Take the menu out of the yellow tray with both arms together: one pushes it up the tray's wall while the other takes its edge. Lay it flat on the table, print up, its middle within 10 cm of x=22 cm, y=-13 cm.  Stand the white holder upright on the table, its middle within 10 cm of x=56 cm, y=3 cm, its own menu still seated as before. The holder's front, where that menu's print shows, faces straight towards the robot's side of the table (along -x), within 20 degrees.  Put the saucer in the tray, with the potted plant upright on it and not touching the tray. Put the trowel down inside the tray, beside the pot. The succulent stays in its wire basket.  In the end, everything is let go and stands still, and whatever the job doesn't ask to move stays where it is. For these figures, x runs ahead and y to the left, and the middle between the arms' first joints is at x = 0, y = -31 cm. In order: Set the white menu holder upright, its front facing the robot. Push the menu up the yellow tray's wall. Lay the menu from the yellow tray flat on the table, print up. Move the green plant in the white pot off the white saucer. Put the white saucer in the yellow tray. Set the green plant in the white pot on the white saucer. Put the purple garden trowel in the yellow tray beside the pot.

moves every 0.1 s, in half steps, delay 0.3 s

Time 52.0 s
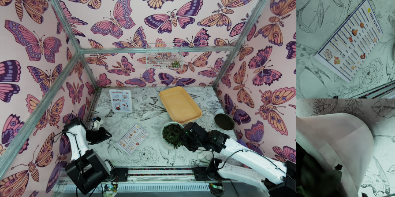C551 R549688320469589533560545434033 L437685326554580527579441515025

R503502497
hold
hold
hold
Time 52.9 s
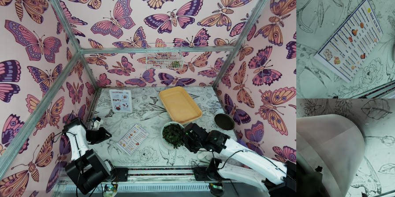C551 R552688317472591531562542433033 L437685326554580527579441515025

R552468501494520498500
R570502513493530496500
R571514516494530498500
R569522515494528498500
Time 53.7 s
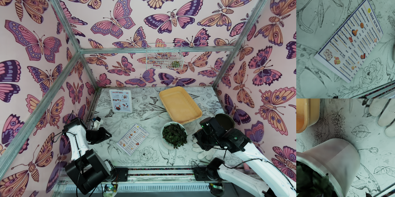C551 R570678321480590538541543420040 L437685326554580527579441515025

R550518530500520503500
R551520536503520503500
R554522542502522504500
R551522542503522503500
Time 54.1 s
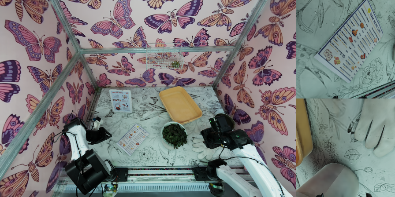C551 R580682323487592538527540413040 L437685326554580527579441515025

R553522546503522503500
R557522550504524501500
R556520549504524501500
R559522551504526501500
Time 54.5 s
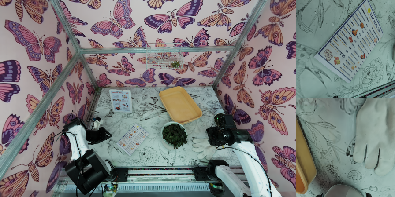C551 R591687328494592538511538408040 L437685326554580527579441515025

R562524554506528500500
R560522550506528500500
R563522552507530498500
R570522553507534498500
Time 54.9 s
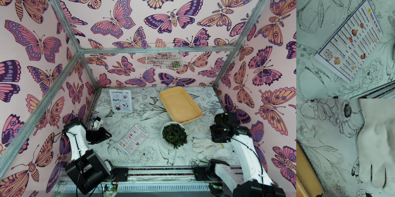C551 R601693333499594535496535406040 L437685326554580527579441515025

R569522549507534498500
R573522550505536497500
R576520553507538495500
R573516550507538495500
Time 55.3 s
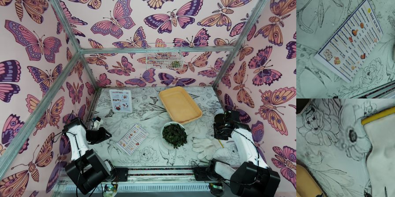C551 R610698339504594533482533407040 L437685326554580527579441515025

R576510556508538494500
R575502557511536494500
R573500556511534494500
R563500547508530494500
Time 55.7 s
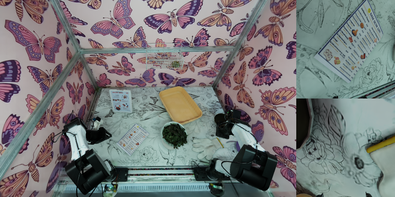C551 R618704342508595530469531410040 L437685326554580527579441515025

R554498542508526494500
R548496536508522494500
R543496530507520495500
R537496527507518495500
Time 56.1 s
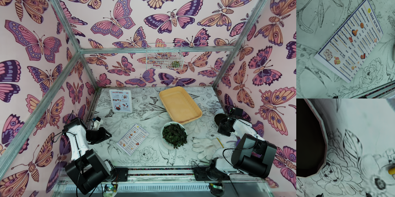C551 R627707348514595529456532416040 L437685326554580527579441515025

R536494526505516497500
R533496526504516495500
R534496525504516495500
R530496523504514495500
